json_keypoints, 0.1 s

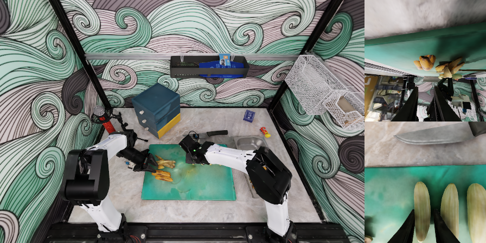R 347 -6 27, 45 3 -89, -1 -100 -4, 35. L 264 192 73, -14 -67 -73, 98 -17 -4, 28. Camera -58 58 799, 65 0 -76, 0 -100 0
{"right": {"points": [293.0, -9.5, 134.4, 346.8, 21.6, 28.2, 346.3, -33.1, 26.0]}, "left": {"points": [281.6, 272.5, 160.4, 288.2, 188.2, 71.9, 240.5, 196.6, 73.6]}}

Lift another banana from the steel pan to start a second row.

{"right": {"points": [295.2, -21.0, 181.9, 344.8, 19.6, 76.9, 353.2, -33.6, 74.2]}, "left": {"points": [280.0, 284.3, 205.4, 289.4, 199.3, 117.7, 241.3, 207.8, 118.0]}}
